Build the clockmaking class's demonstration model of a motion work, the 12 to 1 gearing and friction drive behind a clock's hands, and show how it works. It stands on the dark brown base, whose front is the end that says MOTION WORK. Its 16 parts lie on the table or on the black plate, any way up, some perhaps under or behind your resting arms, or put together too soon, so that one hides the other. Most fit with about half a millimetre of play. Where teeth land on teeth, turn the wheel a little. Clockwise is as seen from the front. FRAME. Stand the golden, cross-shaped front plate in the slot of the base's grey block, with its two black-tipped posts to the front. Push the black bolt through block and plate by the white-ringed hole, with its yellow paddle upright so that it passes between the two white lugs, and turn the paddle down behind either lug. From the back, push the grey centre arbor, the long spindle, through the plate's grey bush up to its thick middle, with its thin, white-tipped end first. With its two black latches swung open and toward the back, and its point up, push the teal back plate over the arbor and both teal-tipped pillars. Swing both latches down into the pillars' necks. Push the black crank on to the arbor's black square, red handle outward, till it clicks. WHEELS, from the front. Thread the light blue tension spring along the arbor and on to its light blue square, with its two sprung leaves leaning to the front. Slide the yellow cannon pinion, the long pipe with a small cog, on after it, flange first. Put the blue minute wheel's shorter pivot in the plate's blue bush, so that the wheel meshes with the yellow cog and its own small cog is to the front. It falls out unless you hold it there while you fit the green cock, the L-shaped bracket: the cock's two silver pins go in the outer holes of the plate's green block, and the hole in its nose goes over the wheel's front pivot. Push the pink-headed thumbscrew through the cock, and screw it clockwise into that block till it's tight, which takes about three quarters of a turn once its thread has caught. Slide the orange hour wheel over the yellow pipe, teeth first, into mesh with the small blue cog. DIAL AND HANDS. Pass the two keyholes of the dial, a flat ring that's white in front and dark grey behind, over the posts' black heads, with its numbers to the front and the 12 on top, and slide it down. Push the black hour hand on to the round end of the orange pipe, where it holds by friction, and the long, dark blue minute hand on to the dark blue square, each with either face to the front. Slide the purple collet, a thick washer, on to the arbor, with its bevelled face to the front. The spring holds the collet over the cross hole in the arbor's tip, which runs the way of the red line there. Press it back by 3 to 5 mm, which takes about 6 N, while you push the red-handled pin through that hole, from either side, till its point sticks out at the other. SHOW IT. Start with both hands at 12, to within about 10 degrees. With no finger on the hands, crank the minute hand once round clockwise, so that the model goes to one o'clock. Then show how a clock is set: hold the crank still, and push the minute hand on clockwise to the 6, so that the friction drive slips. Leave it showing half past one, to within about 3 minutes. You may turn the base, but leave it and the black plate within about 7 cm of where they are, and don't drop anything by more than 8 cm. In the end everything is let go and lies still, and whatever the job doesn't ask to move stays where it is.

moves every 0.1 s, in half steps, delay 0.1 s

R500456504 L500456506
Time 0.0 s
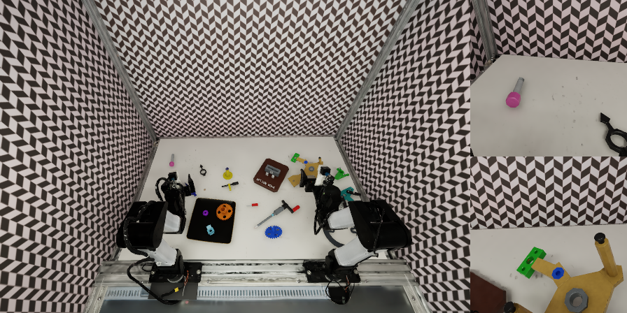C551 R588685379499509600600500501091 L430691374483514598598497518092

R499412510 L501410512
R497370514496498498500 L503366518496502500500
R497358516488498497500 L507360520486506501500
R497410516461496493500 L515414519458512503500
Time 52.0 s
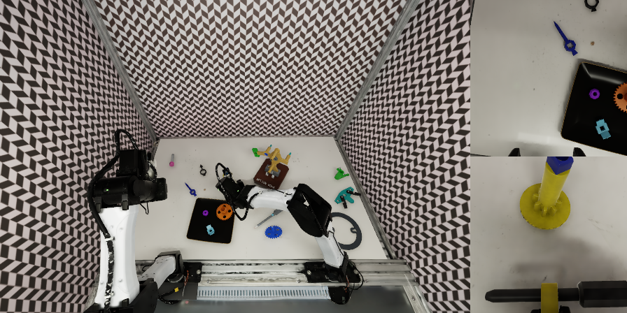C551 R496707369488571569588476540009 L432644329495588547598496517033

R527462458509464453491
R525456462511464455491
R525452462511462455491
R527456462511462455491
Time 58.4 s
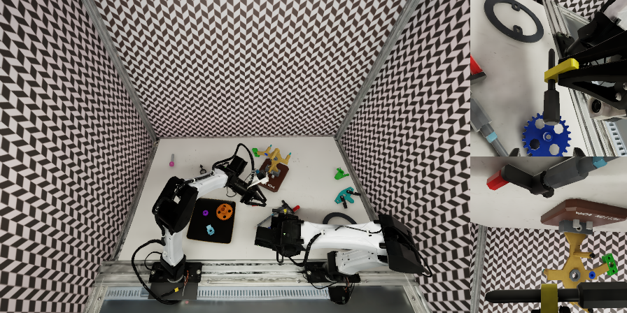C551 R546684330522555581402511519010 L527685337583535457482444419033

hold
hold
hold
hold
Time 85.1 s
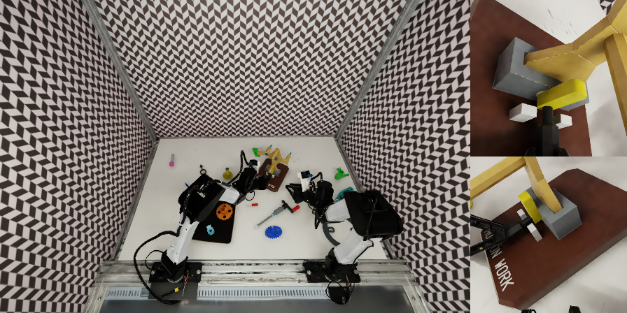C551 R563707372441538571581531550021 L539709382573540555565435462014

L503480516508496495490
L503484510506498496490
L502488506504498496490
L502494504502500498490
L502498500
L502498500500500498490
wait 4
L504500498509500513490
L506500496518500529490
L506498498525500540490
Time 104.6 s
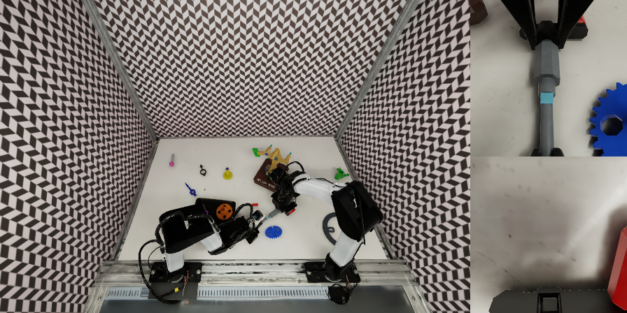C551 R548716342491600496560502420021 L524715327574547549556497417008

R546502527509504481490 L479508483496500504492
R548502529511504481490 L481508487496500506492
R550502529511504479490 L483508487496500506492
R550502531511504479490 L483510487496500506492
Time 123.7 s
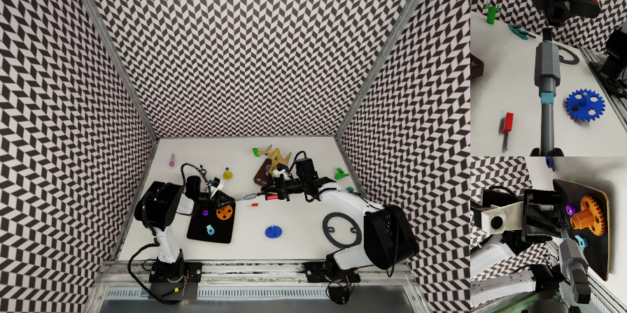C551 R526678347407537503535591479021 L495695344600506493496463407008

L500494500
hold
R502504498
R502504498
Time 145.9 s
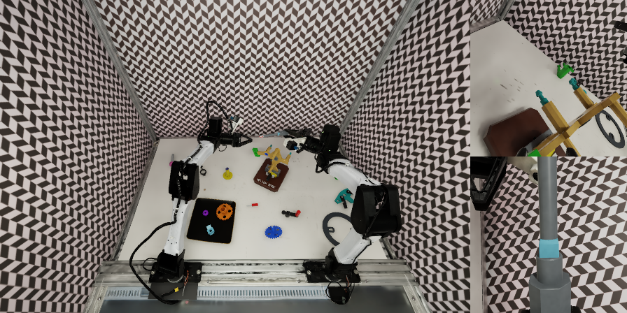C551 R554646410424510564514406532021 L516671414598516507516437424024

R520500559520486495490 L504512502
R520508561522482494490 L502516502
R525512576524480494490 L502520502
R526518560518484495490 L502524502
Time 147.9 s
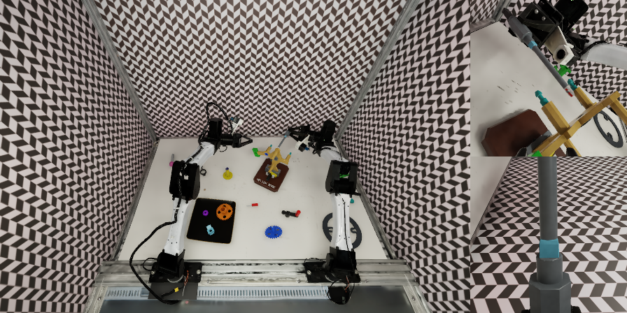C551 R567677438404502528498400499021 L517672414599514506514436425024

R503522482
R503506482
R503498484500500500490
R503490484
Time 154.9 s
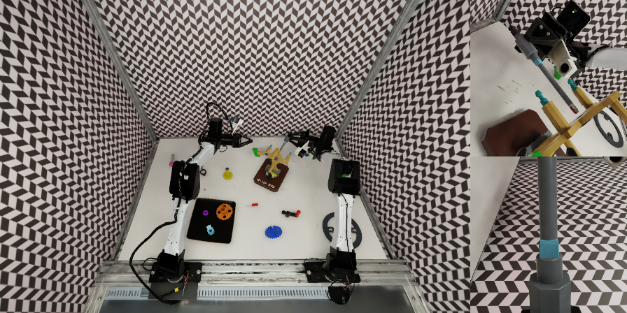C551 R566680432404502528498400500022 L517672414599514506514436425024

hold
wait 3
R498498496502500500490
R493494492506502500490
R482494473
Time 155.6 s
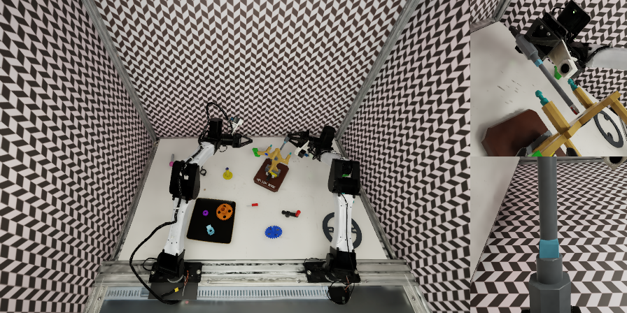C551 R566681432404502528498400500022 L517672414599514506514436425024

R473490458
R466486446
R460486445508498499490
R462490445508500499490
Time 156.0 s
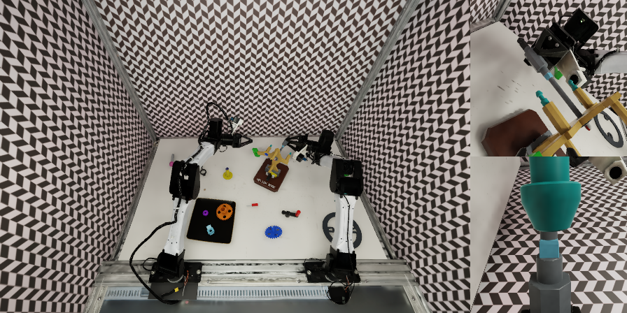C551 R561681423404502528498400501021 L517672414599514506514436425024

R468494450506502500490
R482496467506502500490
R484494475506502500490
R486498479
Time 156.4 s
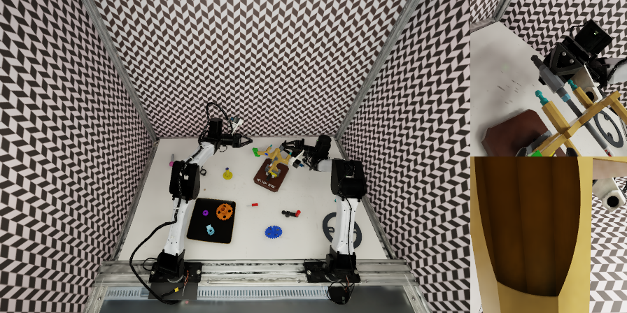C551 R556680416404502528498400501021 L517672414599514506514436425024

R486500477
R486498479502500500490
R491496485
R493498486
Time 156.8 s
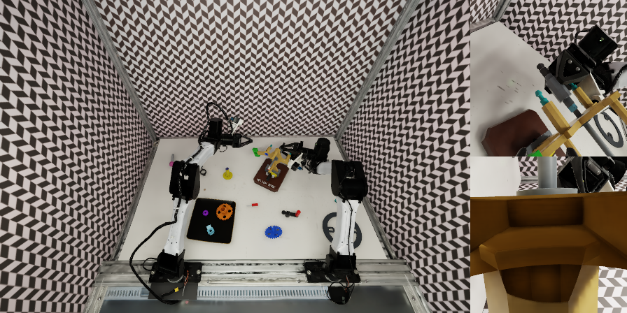C551 R554680411404502528498400501021 L517672414599514506514436425024

R493498488
R495500492
R493502492
R493502490
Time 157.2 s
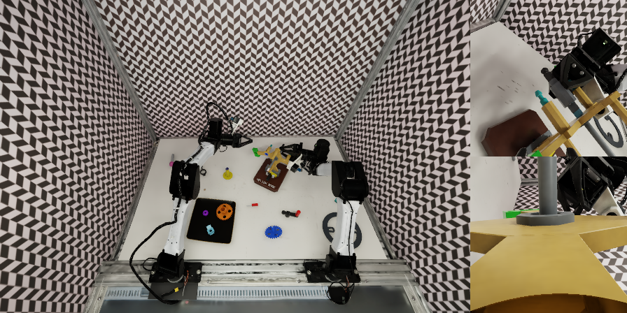C551 R553680410404502528498400501021 L517672414599514506514436424024

R495502492
R496500496
hold
hold
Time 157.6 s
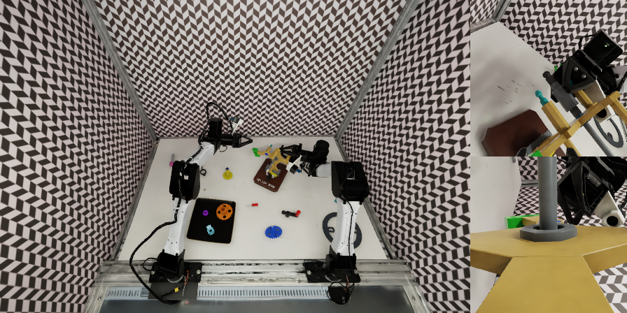C551 R552680408404502528498400501021 L517672414599514506514436424024

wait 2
R498500496
R495500490
R493500486504500498490
R491500487
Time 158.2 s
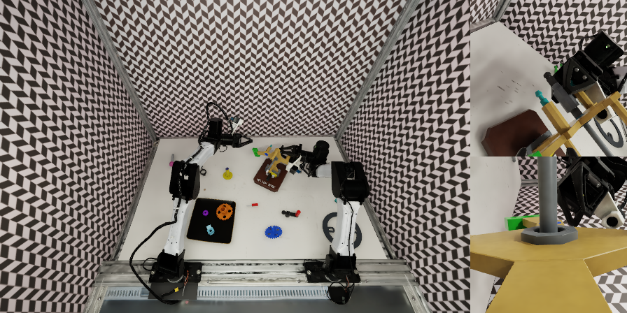C551 R552681408404502529498400501021 L517672414599514506514436424024

R489500487
R491502485
R491502485500496500490
R487504483500492500490
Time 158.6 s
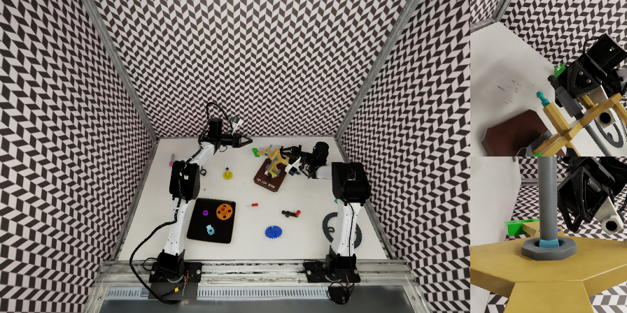C551 R551680406405503530497400499021 L517672414599514506514436424024

R485504481500488500490
R482504477498486500490
R484504479498488500490
R487504481498488500490
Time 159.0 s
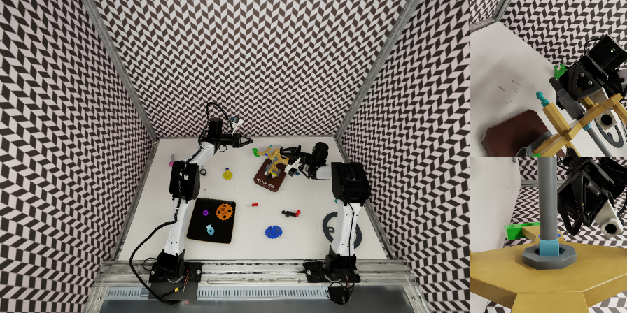C551 R550680405404503529497400499021 L517672414599514506514436424024

R493504488498494500490
R500502496500496500490
R502502502500500500490
R504502504
R504502504
R502502502
hold
hold
hold
R502502502
R502502504
R502502504
R502502504
R502502502
R502502502
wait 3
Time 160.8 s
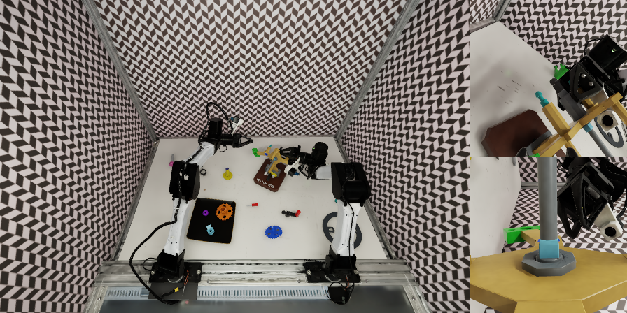C551 R549680405404503528497400498021 L517672414599514506514436424024

hold
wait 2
R500502500500500500517
R500502500500500500517
R500502500500500500515
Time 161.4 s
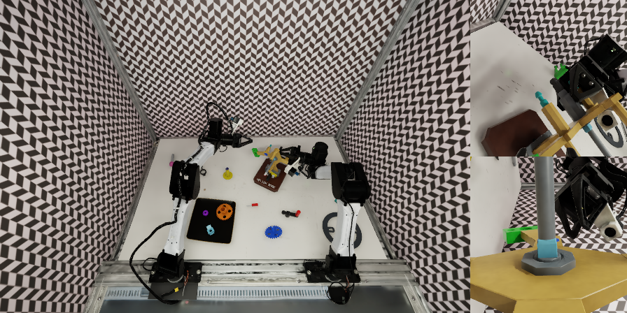C551 R549679405404502528497400497037 L517672414599514506514436424024

R500508498
R500510498
R500510498
R500510498
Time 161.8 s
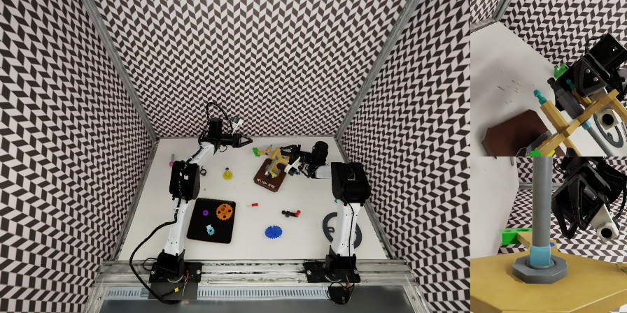C551 R549679405404502528497400496037 L517672414599514506514436424024

R502510498
R502510498
R500510498
R500510498
R500508498
R500506500
R500504500
hold
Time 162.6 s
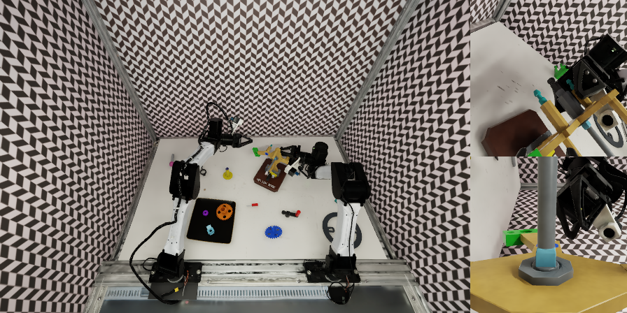C551 R549680405404502528497400498037 L517672414599514506514436424024

hold
R518504505498498500500
R533504508
R531502508
R535492514
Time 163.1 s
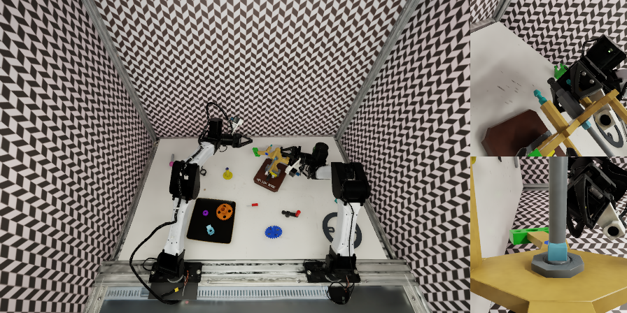C551 R552682405404503528497400501037 L517672414599514506514436424024

R527482514
R523480514506496500500
R523484512
R521486513
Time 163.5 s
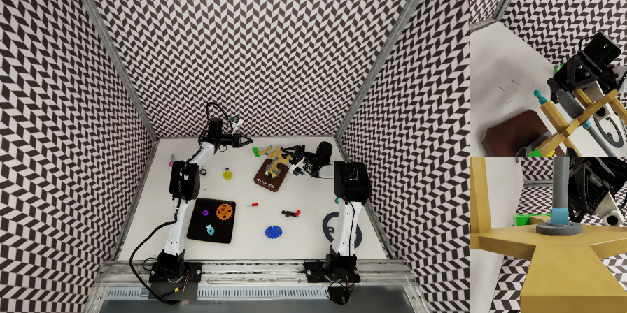C551 R556682407404503528497400500037 L517672414599514506514436424024

R519486511504500500500
R519486511
R519484511
R515484511
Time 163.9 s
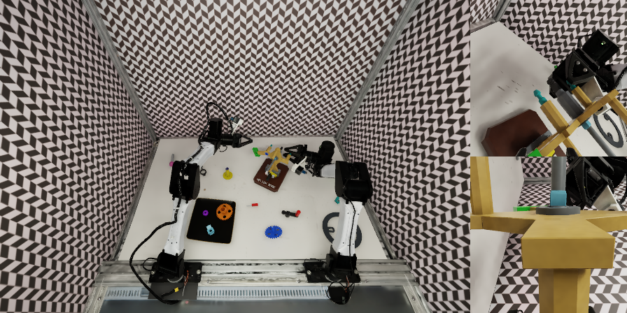C551 R559682408404503529497400501037 L517672414599514506514436424024

R511486509506498500500
R504486506
R502488504
R502486504
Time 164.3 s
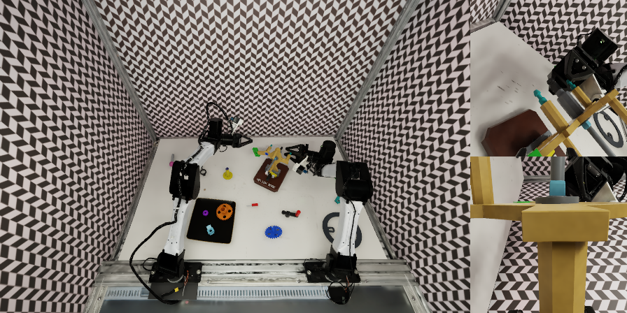C551 R560682408404503529497400501037 L517672414599514506514436424024

R502486504
R502486504
R502490504
R502496502
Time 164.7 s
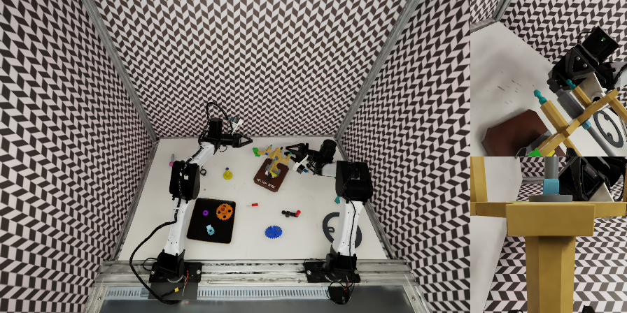C551 R560680409404503528497400499037 L517672414599514506514436424024

hold
hold
hold
R521498517490510501500
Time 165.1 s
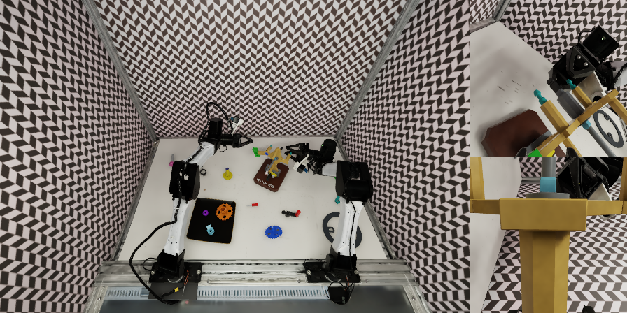C551 R560680409404502528497400498037 L517672414599514506514436424024

R542498533478520502500
R551500542466532500500
R549502545460538501500
R539504537458540497500
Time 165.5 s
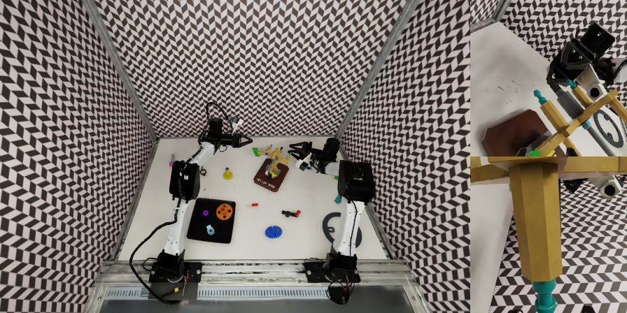C551 R567683414407506537499401513037 L517672414599514506514436424024

R536492532462540495500
R538484525463540493500
R541486519463540491500
R547496513461542489500
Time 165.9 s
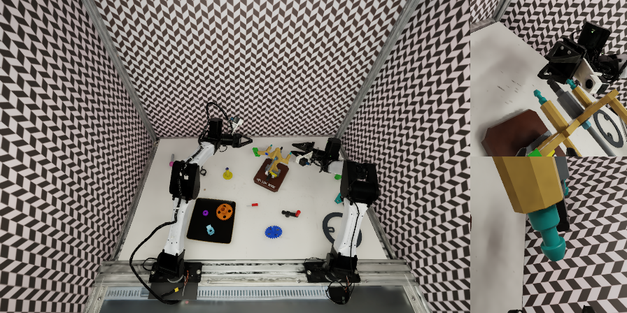C551 R571686418414516549501405532037 L517672414599514506514436424024

R549504507459542487500
R550508496457540485500
R549510488457538485500
R551510478457536483500
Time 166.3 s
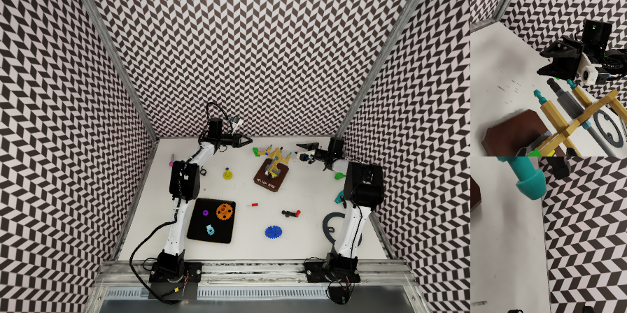C551 R578689419426532559505415552037 L517672414599514506514436424024

R552510470457536483500
R551510462457534481500
R553510456457534481500
R552510448455532481500
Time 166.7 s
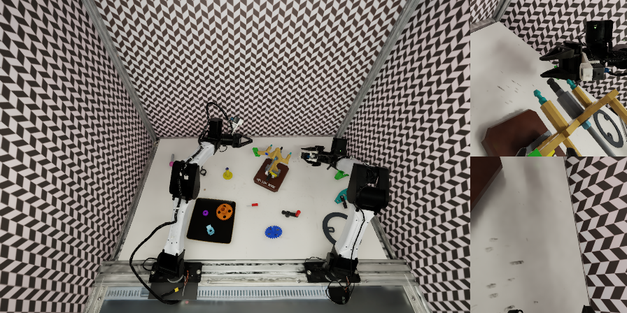C551 R587695415441553561510430570037 L517672414599514506514436424024

R554510442455532481500
R554508436453532481500
R553506432453532481500
R553502426454532479500
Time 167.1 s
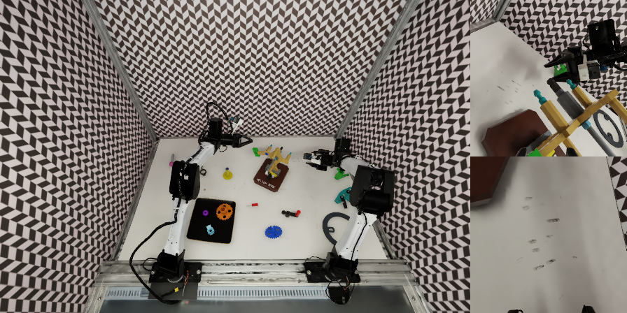C551 R595701407455571554517447583037 L517672414599514506514436424024

R555500422454532479500
R556498418454532479500
R556496416453532481500
R556492416453532481500
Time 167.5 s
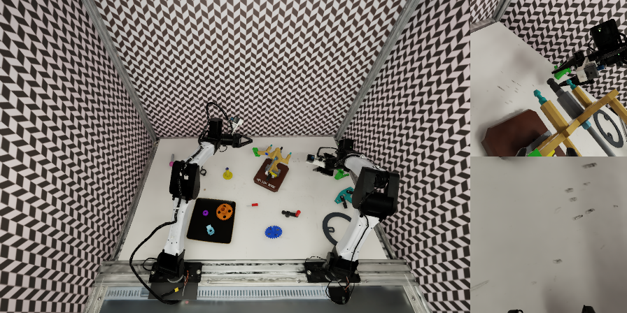C551 R602704399467584544525463589037 L517672414599514506514436424024

R556490414454532479500
R556486412454534479500
R556486412454536479500
R558482416456538479500
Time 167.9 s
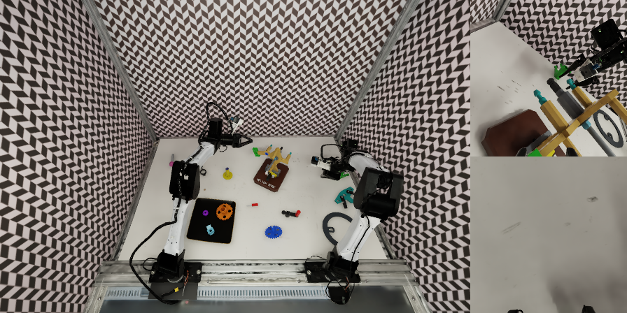C551 R611706389481594528538480590037 L517672414599514506514436424024

R558480420458538479500
R558482420458540479500
R558486420458540479500
R556490418456540479500
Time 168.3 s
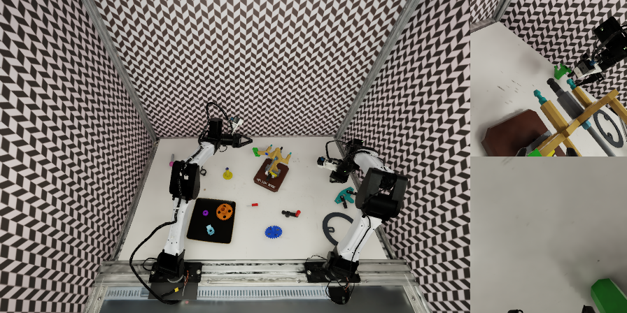C551 R620704381494599514554491584037 L517672414599514506514436424024

R556494414454540479500
R537498429463528485500
R531494430465526484500
R527490434469522486500
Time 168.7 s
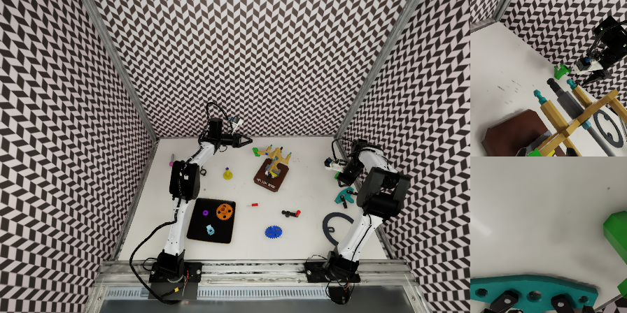C551 R629703372506600498569498572037 L517672414599514506514436424024

R530488438469522486500
R524490446475516488500
R517498453477512492500
R511504455479508493500
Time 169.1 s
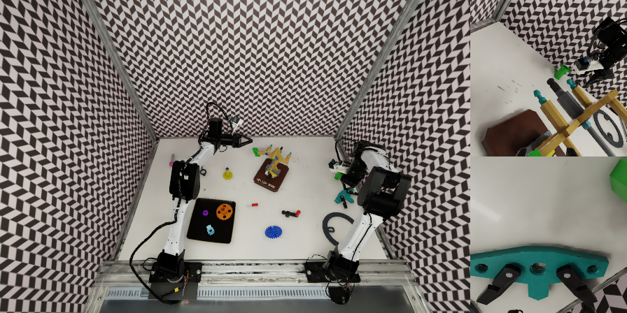C551 R634702368511599489576499565037 L517672414599514506514436424024

R507508459482506495500
R507510459482504495500
R507512459482504497500
R505514458482504497500
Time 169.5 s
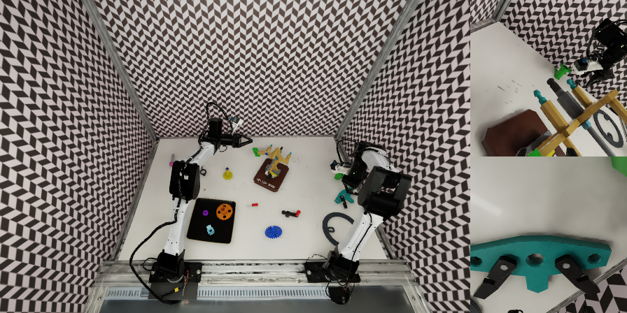C551 R636703366513598487578498562037 L517672414599514506514436424024

R505518456482504497500
R501514460484502499500
R498510468486500499500
R496506474488498499500
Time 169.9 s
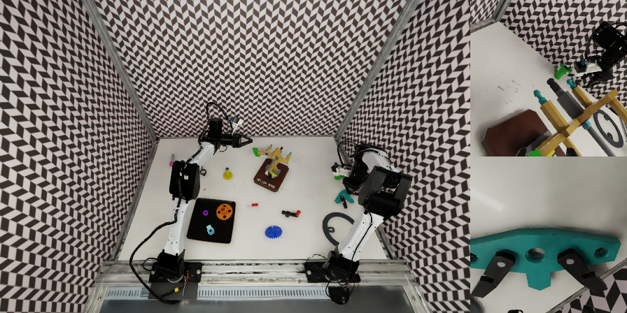C551 R637705364514598483580499560037 L517672414599514506514436424024

R496506474488498501500
R494506474488498501500
R494506474488498501500
R494504476488498501500
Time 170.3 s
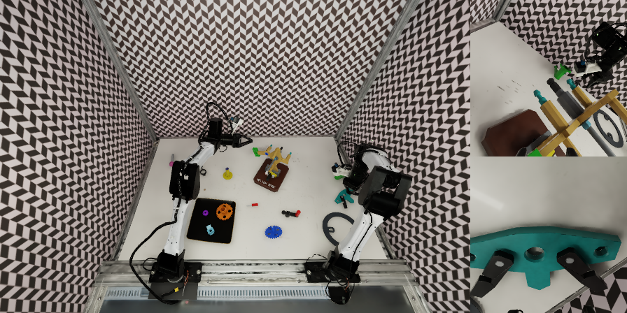C551 R637705363514597482580499560037 L517672414599514506514436424024

R495502480490498501500
R495500486494498502500
R495500490
R498498496
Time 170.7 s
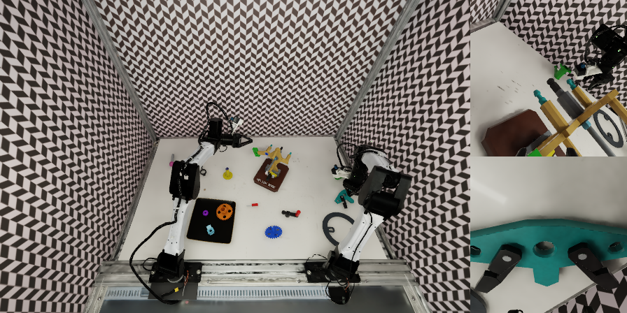C551 R637706361514597479580502560037 L517672414599514506514436424024

hold
hold
R500498504
R500498504
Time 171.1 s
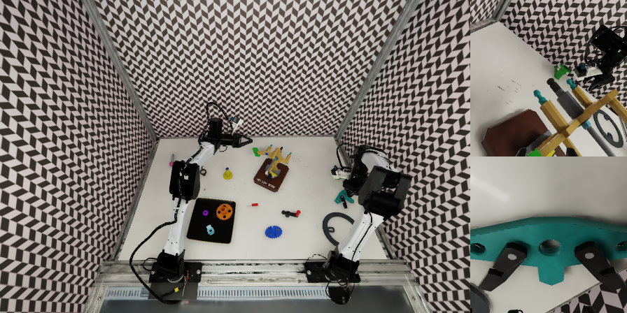C551 R636706360513597478580503560037 L517672414599514506514436424024

R500498504
R500498504
R500498504
R500498504
R500496504
R504506504
R506516504504500498500
R508524501
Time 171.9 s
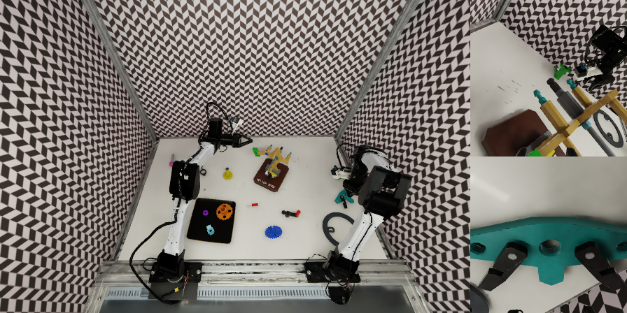C551 R637706360514597478580502560037 L517672414599514506514436424024

R508532497
R510532497
R510532497
R510532497
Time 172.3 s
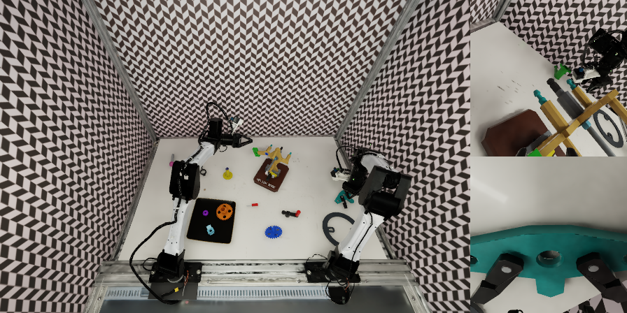C551 R637710360514597479580502560037 L517672414599514506514436424024

R508532497
R506528500
R504528498
R504530494
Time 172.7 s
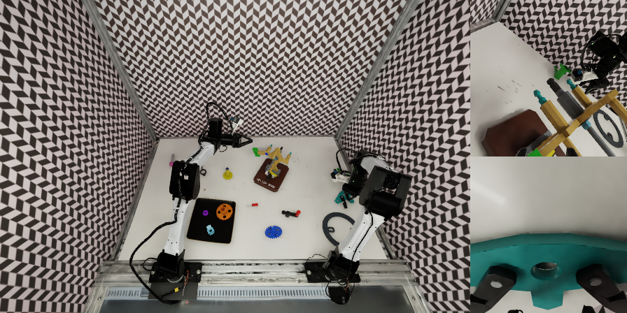C551 R638712359514597480580501561037 L517672414599514506514436424024

R503530490496500500500
R503524492
R502520496
R502516496
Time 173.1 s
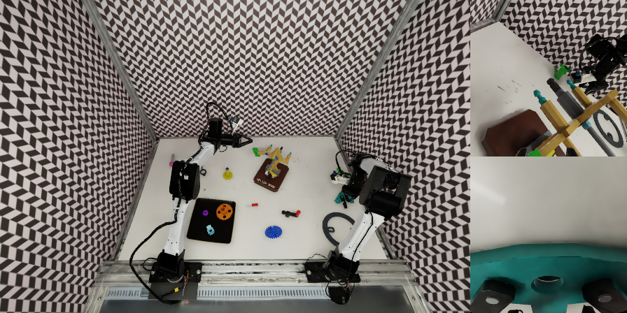C551 R638714358514597479580502561037 L517672414599514506514436424024

R502514496
R502514496
R500514494
R502512496
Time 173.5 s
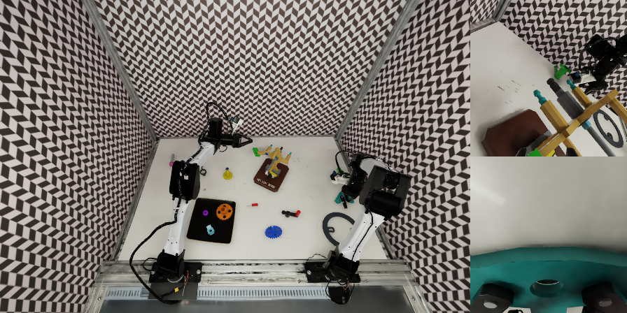C551 R638715358514597479580502561037 L517672414599514506514436424024

R502506496
hold
hold
hold
